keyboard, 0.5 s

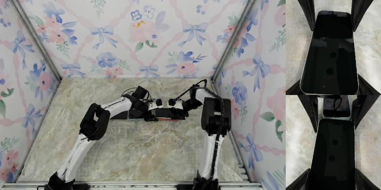R 184 837 536, -68 73 2, -2 -5 100, 73. L 85 858 541, 75 66 -2, -1 -1 -100, 80. Camera 872, 0 78 63, 100 0 0

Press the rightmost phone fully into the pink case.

R> f8 w1 k1 x10 L> x12
